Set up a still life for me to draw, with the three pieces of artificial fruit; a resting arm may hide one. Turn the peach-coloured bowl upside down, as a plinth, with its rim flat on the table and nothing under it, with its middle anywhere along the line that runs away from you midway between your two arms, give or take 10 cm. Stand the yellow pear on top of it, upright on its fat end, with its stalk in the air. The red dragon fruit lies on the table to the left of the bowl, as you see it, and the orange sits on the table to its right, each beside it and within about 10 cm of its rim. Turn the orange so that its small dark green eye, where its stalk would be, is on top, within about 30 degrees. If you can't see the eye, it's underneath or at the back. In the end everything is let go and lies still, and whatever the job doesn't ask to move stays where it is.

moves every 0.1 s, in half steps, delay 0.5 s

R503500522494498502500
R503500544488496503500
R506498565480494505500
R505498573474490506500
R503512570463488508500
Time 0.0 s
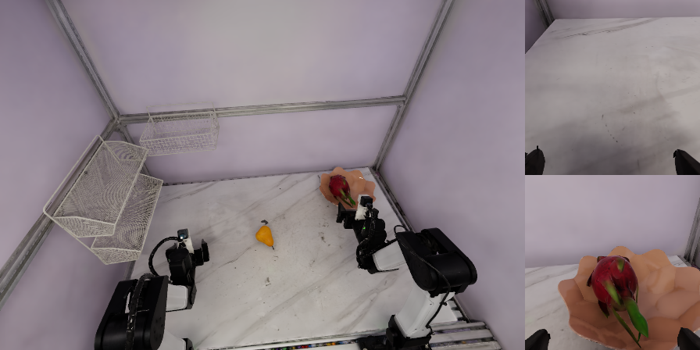C545 R582684392501511599600504498093 L424700360479543588598507520093

R502522566457486507500
R500528564453486509500
R500536560451486509500
R500542552447486510500
R499540544447486510500
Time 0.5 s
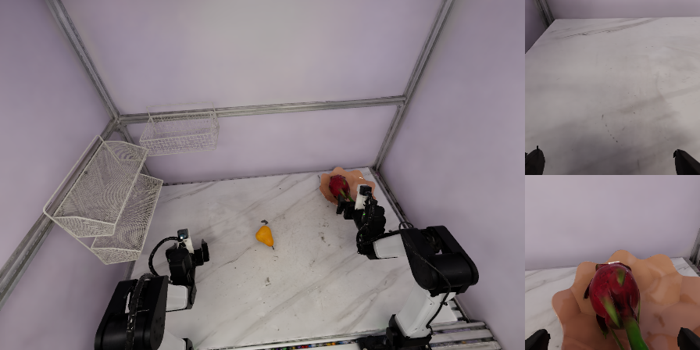C545 R583682401499518598600505501093 L424700360479543588598507520093

R498536524459490509500
R499534516459488507500
R499534512457488507500
R503524514465490508500
R505516510466490506500
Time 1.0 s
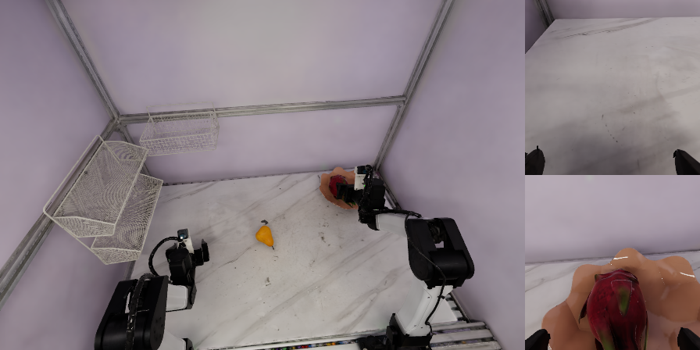C545 R584681416491538592599509506093 L424700360479543588598507520093

R504518502461488507500
R504516502457484507500
R504516496455484509500
R503520484451484509500
R500524476449484509500
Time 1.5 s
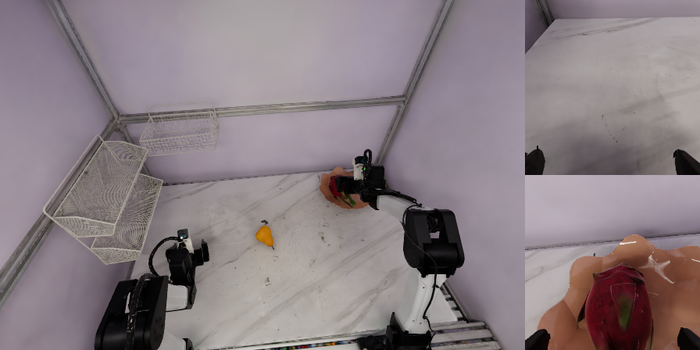C545 R584683422484556581598516509093 L424700360479543588598507520093

R498528472449484509500
R500528470451484509500
R500526474459486509500
R502524476465488508500
R499522478472490506500
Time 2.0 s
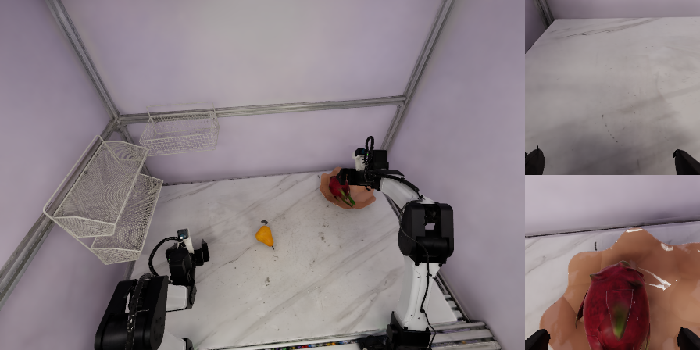C545 R586682426477570567597521511093 L424700360479543588598507520093

R497516478480492507500
R495512478486494505500
R497508478490496505500
R499504486494496504500
R499504490496498504500
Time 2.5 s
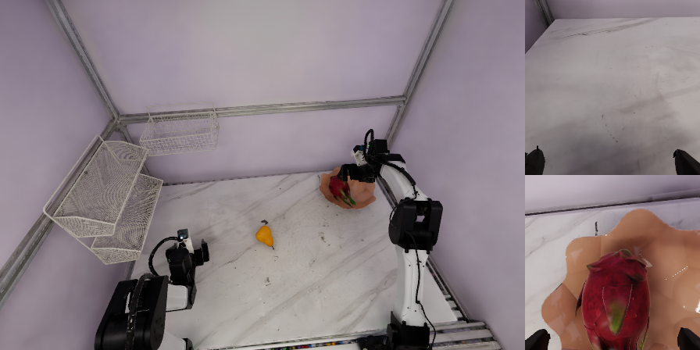C545 R587684427471581551596526512093 L424700360479543588598507520093

R501502492496498504500
R500502494
R500502496
hold
hold
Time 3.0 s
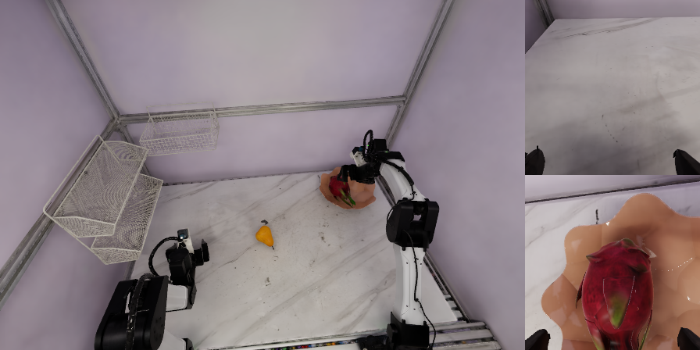C545 R586685425469584545595528513093 L424700360479543588598507520093

R500498504
hold
hold
hold
hold
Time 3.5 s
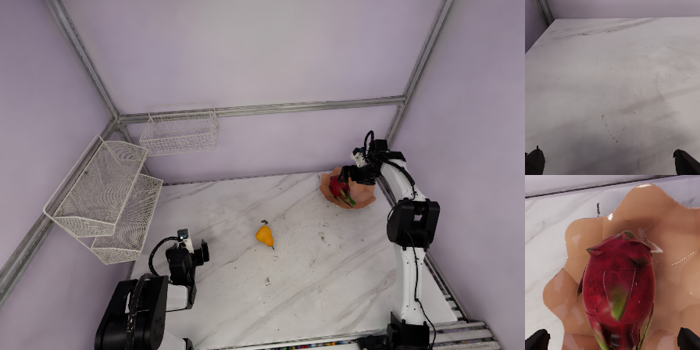C545 R586685424468584543595530513093 L424700360479543588598507520093

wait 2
R493526514501500492500
R486548527501500486500
R486552529503500484500
R484556529503500482500
R482544527505500482500
R488542525505500482500
R491546521503502484500
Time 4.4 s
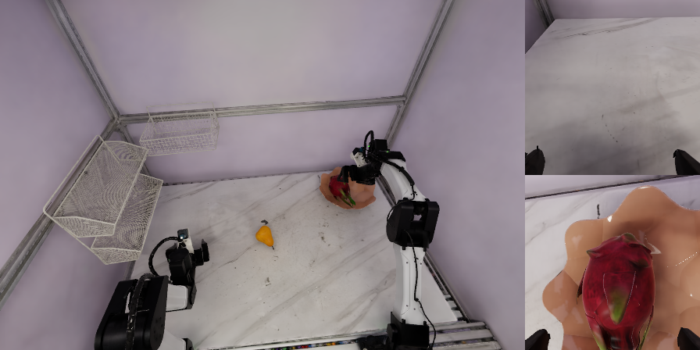C545 R587687425468584544595529512093 L424700360479543588598507520093

R495544518503502486500
R497530514503502490500
R495524510503502490500
R495526508501502492500
R493530508501502492500
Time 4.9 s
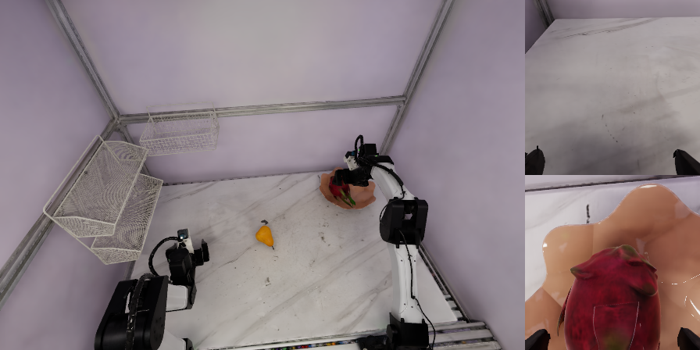C545 R584695429474586544597522514093 L424700360479543588598507520093

R492534505498500494500
R492534505498500494500
R492530503498500494500
R492520503500502494500
R494512504502502494500
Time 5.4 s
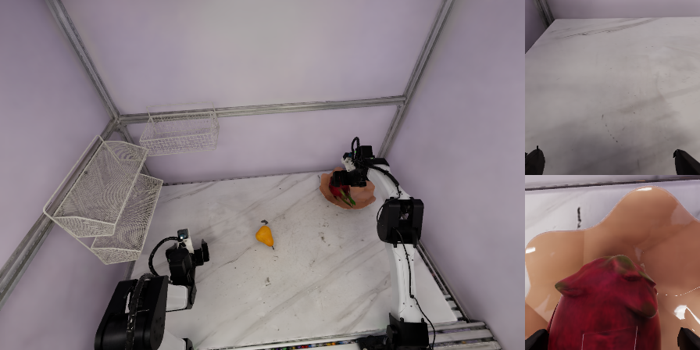C545 R584699432478586546597518514093 L424700360479543588598507520093

R494510504
R494510500
R494506500
R494506500
R494502500
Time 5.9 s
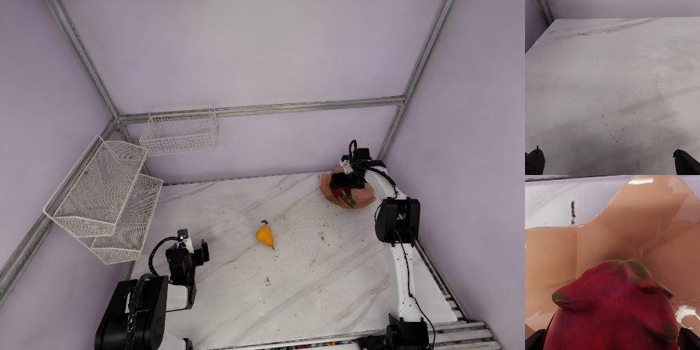C545 R583703432479587545598517514093 L424700360479543588598507520093

R496496500
R498496500
R500494500
R500488502
R500488502
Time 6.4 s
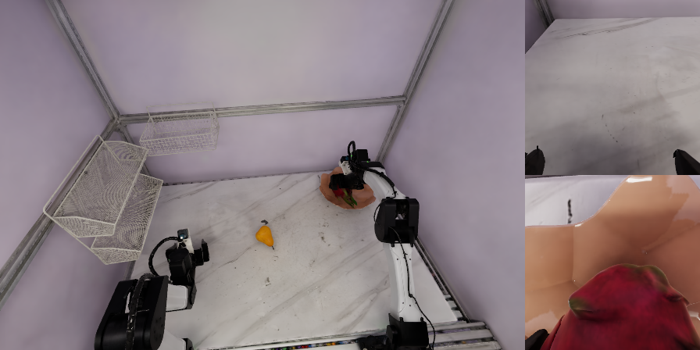C545 R583705432480587545598515513093 L424700360479543588598507520093

R500488502
R500488502
R500488502
R500488502
R500488502
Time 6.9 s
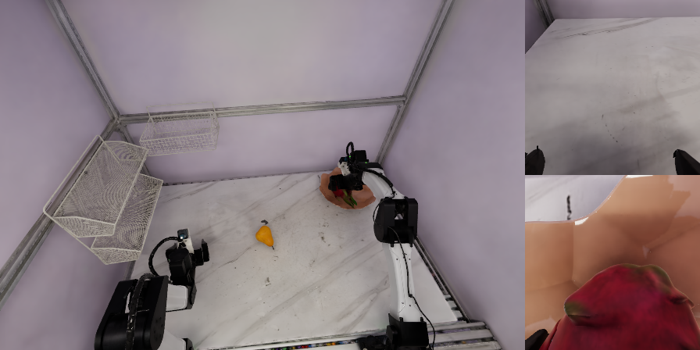C545 R583706432481587545598515513093 L424700360479543588598507520093

R500488502
R500488502
R500488502
R500490502
R500490502
R500490502
R500494502
R500496500
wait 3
R500504498498498500470
R500504498498498500470
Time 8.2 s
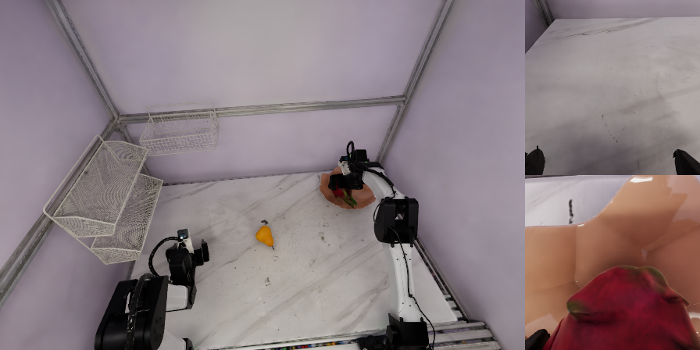C545 R583705432481587546598515513093 L424700360479543588598507520093

R500504500498500500480
R500504502500500500482
R500506502500500500482
R500508500498500500482
R500508500
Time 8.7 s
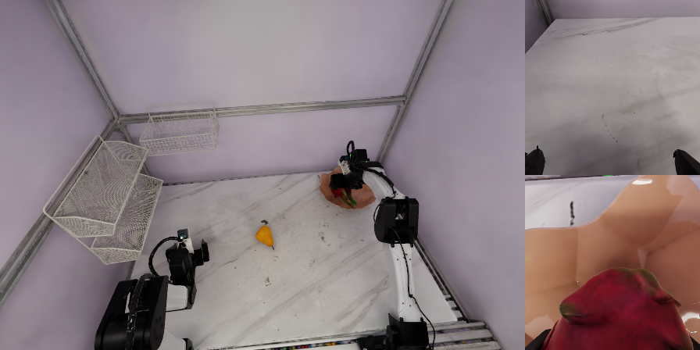C545 R583704432481587546598515513082 L424700360479543588598507520093

R500508500
R500512500
R500514498
R500514498
R500514498
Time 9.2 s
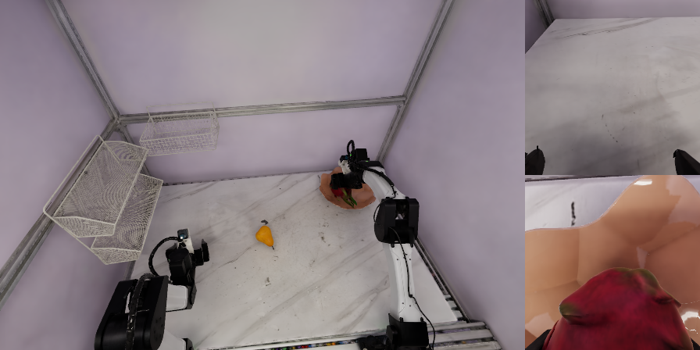C545 R583703432481587546598515513081 L424700360479543588598507520093

R500512498
R500512498
R500512498
R500512500
R500508500
R500504500
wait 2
R496480498 L495496482500498500500
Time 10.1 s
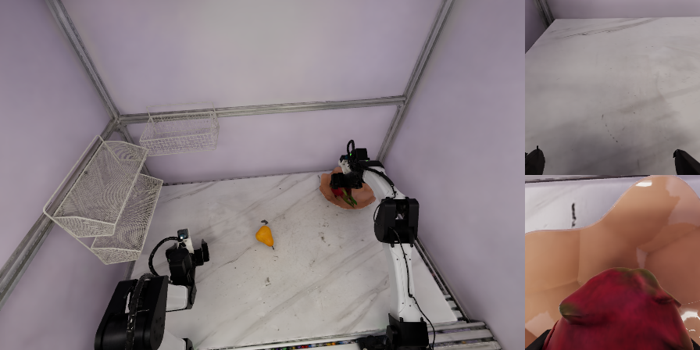C545 R583703433481587546598515513081 L424700360479543588598507520093

R492460495502498500490 L490492463500496500500
R475440488 L488488441500494500500
R459428481504498500490 L485484431500492500500
R453420477506498500490 L486488437498494500500
R442404474510498503490 L490496443494496502500
R438394470514498503490 L493506449488498501500
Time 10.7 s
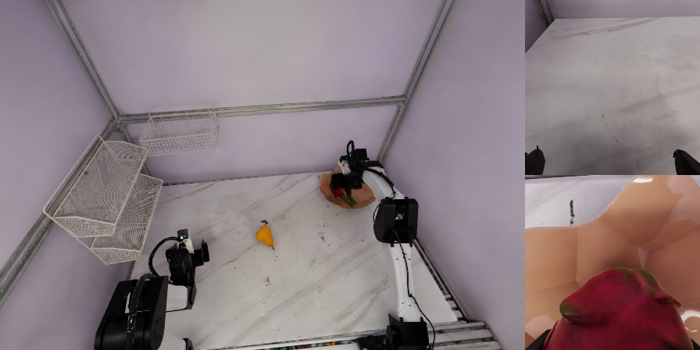C545 R582703432481587545598515513081 L424700359479543588598507520093

R436398466514500503490 L496512448484502503500
R457420477512502501490 L497518460486502501500
R453432479512502501490 L499522462482504501500
R449440477512504501490 L503526462480506501500
R440440468510504503490 L501518460480506503500
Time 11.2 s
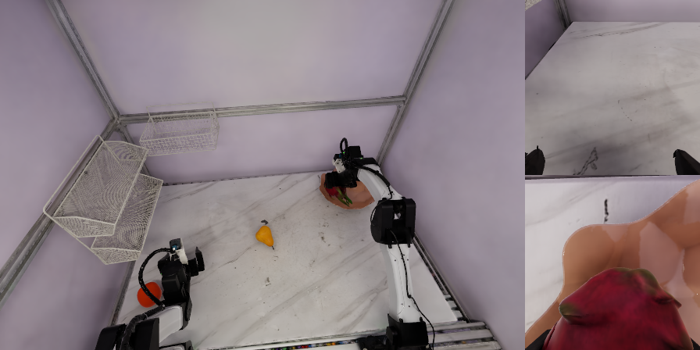C545 R574698429479588544598515516081 L421695348475540588597507524093

R453436479512502503490 L502514470486506503500
R445432480516502503490 L504518470482506501500
R445438476516504503490 L502520468480508501500
R436442468514504503490 L500510464480508501500
R451442479514504503490 L502500476486508501500
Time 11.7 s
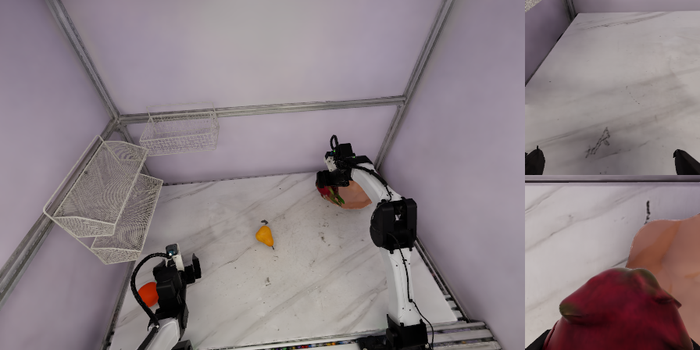C545 R562690423478587544597515518081 L420694342474544586597510524093

R447442480516502503490 L504498476486508501500
R445444478516504503490 L504500474484508501500
R438446472514504503490 L500496468484508501500
R455448481514506505490 L502494476488508501500
R447448478514504505490 L500496472484508499500
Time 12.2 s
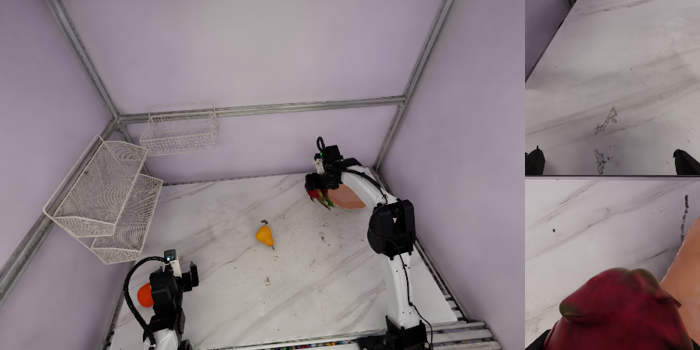C545 R548686417477586545597515521081 L419695336475551582597512522093

R447452476514506505490 L500498468482508497500
R438452472514506505490 L497492462480508497500
R455454479514506505490 L502492472486508499500
R449454477514504505490 L502492468484510495500
R449454477516506505490 L498494464480510493500
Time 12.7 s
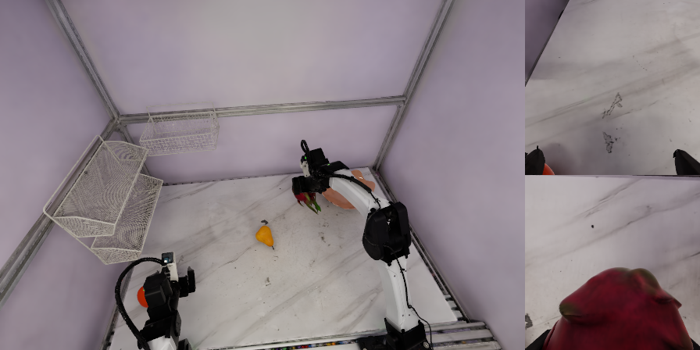C545 R534684412476585547596515523081 L418694331476557579597515519093

R440456474516506505490 L491488455479508491500
R457456481514506505490 L502488470484510493500
R449458479514504505490 L502494470485512489500
R447462480514506505490 L498496470483510483500
R437464478516506505490 L484488467483508479500
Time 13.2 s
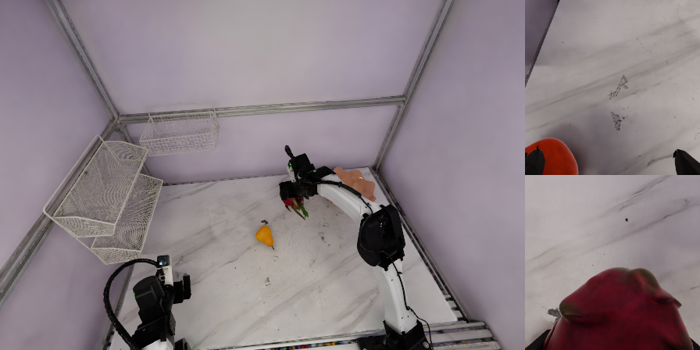C545 R522684406475584547596515525081 L416693325477564573597515517093

R453464487514506507490 L495486480491510485500
R447470486514506507490 L497484482495510486500
R445476490514506507490 L493484480499506484500
R433482487514508505490 L478474476501502482500
R448486495512506505490 L487480485503504486500
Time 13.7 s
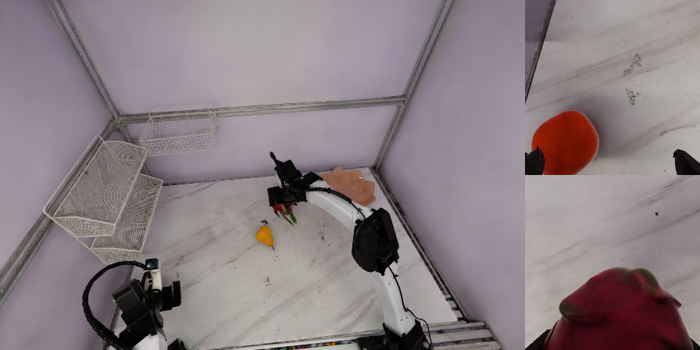C545 R510684400475583549596514526081 L411691318480574565598511518093

R443500490510506505490 L501484486503502490500
R445506488510506503490 L507486484504498494500
R433506487512506505490 L499478480504492496500
R450498495512506505490 L499478486506494498500
R445498488510506505490 L504482494
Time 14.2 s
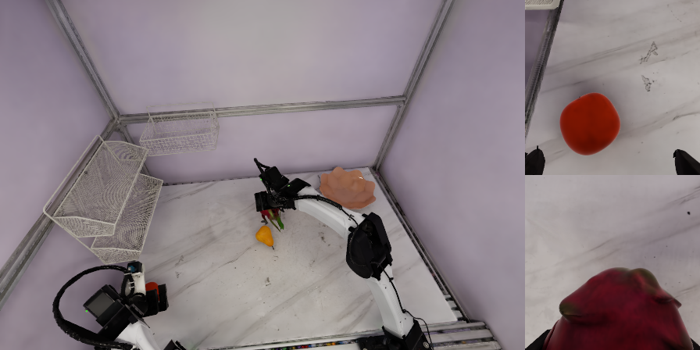C545 R497682394473581552595514528081 L404688313485578560598502522093

R441498490512506505490 L510488501504504498500
R433504489512508505490 L510488503504504498500
R453508491508506503490 L510488505504504498500
R451514485508506503490 L508488505504504498500
R453516487508506501490 L506488504
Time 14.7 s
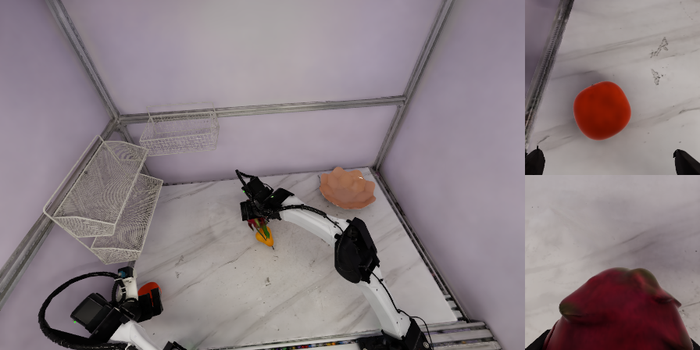C545 R483686387471580552594514530081 L402688309484579559596500527093

R441518486510506503490 L504492504
R457512489508506503490 L504496502
R457522483508506501490
R455524485508506501490
R447524488510506503490
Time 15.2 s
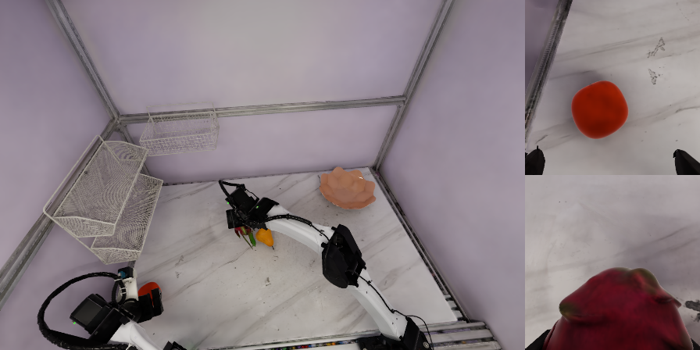C545 R472689383470578555594515531081 L403687309485579560596499526093

R461522489508506501490
R471524490506504498490
R482520497506506498490
R484516503508506501490
R488516501506506500490
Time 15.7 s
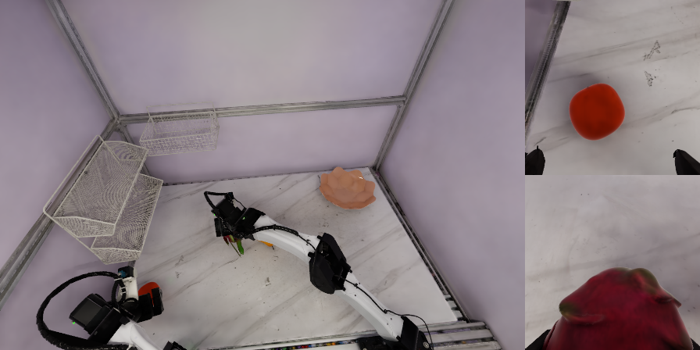C545 R460695378468576557593515533081 L404686309485578561597498525093

R488514499506506500490
R492506503506506500490
R496504504506506500490
R502506506506506498490
R502508506506506498490
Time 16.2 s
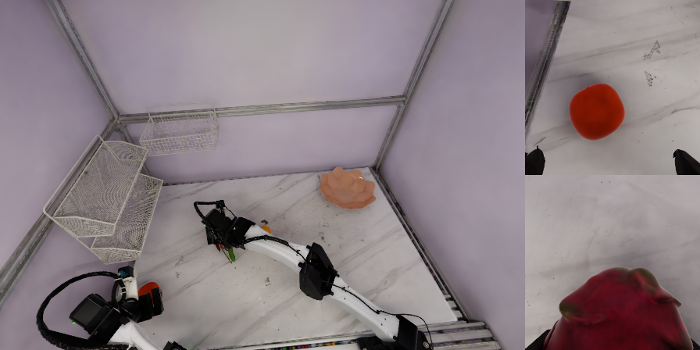C545 R452701375467575558593515534081 L404686309485578561597498525093

R500514506506506500490
R498518506504504500490
R500516506504504500490
R500502506504504500490
R502502506
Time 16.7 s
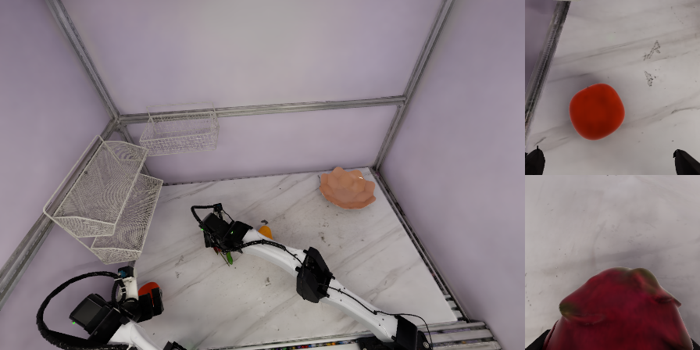C545 R450703374467574558593515534081 L404686309485578561597498525093

R502502506
R504502504
R504502504
R504502504
R504502504
